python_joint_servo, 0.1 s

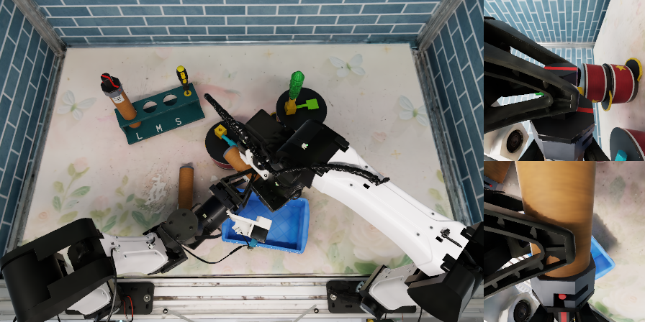R joints 47 93 89 -80 -6 8, 198 -70 180, -2 15 -99, 63 -76 -12, 20. L joints -59 96 22 77 -12 90, 242 -29 177, 68 -73 6, 3 -5 -100, 37. Camera 10 -12 845, 37 1 -93, 0 -100 -1
right.servo_j([0.816, 1.631, 1.553, -1.395, -0.099, 0.134])
right.gripper.move(0.020)
left.servo_j([-1.024, 1.673, 0.392, 1.345, -0.215, 1.576])
left.gripper.move(0.037)

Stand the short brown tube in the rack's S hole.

right.servo_j([0.752, 1.627, 1.532, -1.374, -0.228, 0.070])
right.gripper.move(0.008)
left.servo_j([-1.020, 1.670, 0.389, 1.349, -0.207, 1.574])
left.gripper.move(0.026)
